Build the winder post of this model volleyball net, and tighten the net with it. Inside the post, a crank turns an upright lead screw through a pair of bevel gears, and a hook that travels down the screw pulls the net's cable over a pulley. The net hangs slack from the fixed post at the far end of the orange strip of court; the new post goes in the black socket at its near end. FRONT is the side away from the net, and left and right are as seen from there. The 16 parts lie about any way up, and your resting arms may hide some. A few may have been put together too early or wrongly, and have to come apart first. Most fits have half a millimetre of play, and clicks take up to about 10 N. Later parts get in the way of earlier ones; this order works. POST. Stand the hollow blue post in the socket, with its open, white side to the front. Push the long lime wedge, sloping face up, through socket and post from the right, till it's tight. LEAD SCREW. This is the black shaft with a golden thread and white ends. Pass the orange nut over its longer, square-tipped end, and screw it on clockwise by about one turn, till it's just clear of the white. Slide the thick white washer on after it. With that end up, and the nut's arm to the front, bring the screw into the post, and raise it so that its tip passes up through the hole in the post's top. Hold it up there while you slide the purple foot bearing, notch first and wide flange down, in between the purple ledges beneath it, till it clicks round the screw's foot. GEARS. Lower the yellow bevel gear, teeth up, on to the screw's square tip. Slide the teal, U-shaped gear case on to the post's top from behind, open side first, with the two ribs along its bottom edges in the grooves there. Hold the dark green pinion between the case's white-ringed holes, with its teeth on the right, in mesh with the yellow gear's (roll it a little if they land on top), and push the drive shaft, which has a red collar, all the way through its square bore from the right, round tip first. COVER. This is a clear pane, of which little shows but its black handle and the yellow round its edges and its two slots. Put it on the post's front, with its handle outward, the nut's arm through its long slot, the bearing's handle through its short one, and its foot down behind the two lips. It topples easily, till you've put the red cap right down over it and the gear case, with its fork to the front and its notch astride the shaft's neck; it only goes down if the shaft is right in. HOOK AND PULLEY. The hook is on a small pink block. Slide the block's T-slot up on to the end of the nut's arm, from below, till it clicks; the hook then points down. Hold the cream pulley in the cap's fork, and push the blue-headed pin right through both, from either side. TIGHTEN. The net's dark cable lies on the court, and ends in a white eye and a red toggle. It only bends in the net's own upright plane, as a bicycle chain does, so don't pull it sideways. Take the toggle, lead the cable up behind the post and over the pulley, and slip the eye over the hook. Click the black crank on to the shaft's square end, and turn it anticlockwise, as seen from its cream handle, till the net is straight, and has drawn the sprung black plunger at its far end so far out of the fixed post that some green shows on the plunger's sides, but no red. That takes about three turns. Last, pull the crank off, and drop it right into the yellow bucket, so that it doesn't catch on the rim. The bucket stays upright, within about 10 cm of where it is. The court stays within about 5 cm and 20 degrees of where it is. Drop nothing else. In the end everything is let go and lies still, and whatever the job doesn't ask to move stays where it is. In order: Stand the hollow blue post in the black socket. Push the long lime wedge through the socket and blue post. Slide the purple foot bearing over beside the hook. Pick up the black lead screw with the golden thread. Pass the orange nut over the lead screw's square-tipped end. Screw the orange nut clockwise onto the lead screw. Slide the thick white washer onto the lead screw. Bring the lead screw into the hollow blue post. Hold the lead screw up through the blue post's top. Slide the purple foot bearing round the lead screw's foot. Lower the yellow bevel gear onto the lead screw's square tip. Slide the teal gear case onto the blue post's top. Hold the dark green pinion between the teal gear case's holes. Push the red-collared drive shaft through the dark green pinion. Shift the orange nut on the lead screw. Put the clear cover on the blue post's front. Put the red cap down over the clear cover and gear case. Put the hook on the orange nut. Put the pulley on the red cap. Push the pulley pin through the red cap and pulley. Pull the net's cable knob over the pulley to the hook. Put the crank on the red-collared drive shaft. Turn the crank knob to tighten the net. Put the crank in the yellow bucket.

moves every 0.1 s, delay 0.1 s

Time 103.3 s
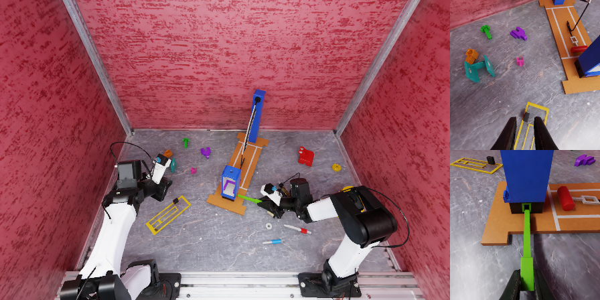C550 R537716357419551530535501594012 L448678360537566565588499452018

hold
R498499501
hold
hold
hold
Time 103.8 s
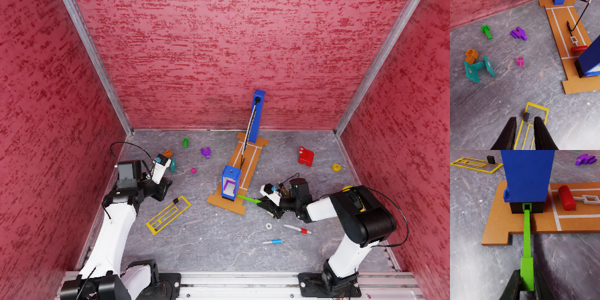C550 R537716357419550530535501594012 L448678360537566565588499452018

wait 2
R498500501
R496500501
R495500502
R494499502
R496499502
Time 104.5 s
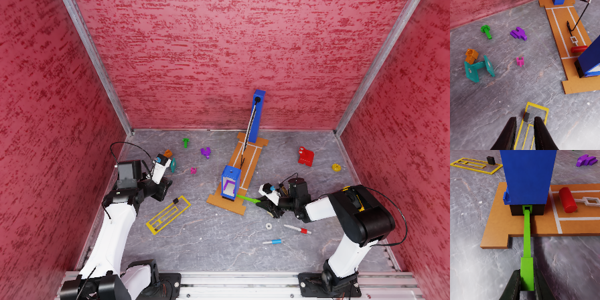C550 R535716358419550530535501594012 L448678360537566565588499452018

R498500501
hold
hold
hold
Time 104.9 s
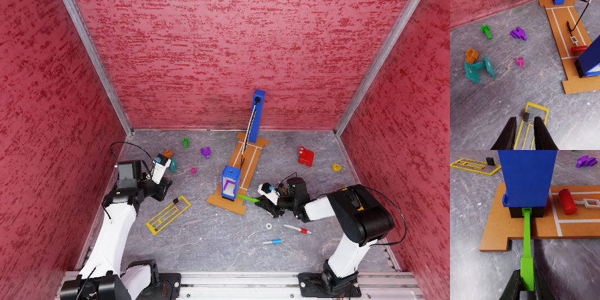C550 R535716358419550530535501594012 L448678360537566565588499452018

hold
R493500503501499500490
R486500505
R480500508
R478499508
R480500507
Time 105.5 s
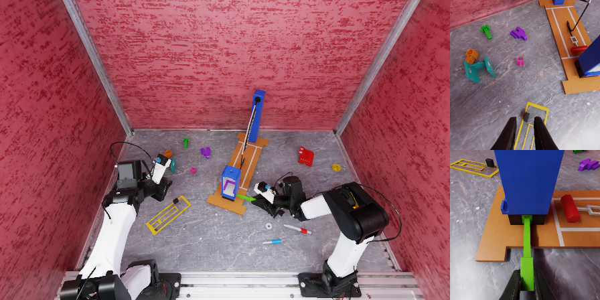C550 R530716360419550530534499594012 L448678360537566565588499452018

R483500506
R486500505
R491500503
R493500503
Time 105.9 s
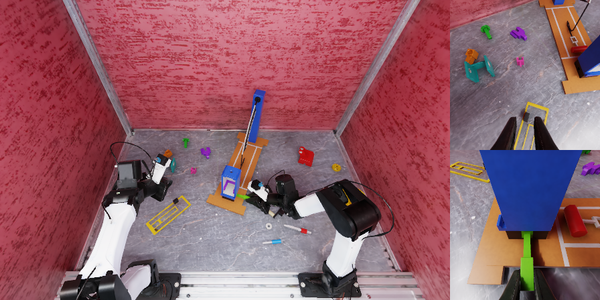C550 R524716362419550530534499594012 L448678360537566565588499452018

R493500502
R494500502
R494500502
R494500502
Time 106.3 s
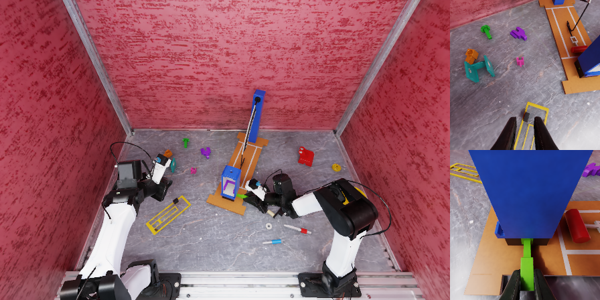C550 R522716363419550530535500594012 L448678360537566565588499452018

R493500502
R493500503
R495501502
R497500501
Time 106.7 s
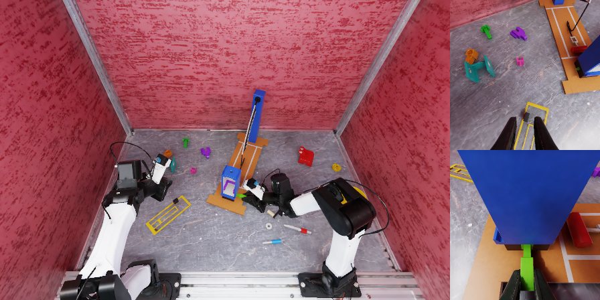C550 R521716364419550530535500594012 L448678360537566565588499452018

R497500501
R497500501
R497500501
R497500501
R497500501
R498500501
R498500501
R498500501
R498500501
R498500501
R498500501
R500500501500500500514
R502500501500500500512
R501500501500500500510
R504500500
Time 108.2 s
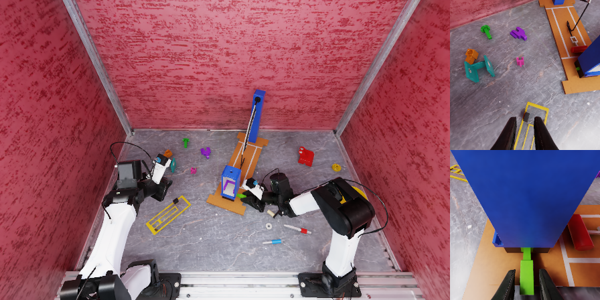C550 R520716364419550530534500594023 L448678360537566565588499452018

R510498497
R514495496
R514495495
R516493492
R517491490
R517491489
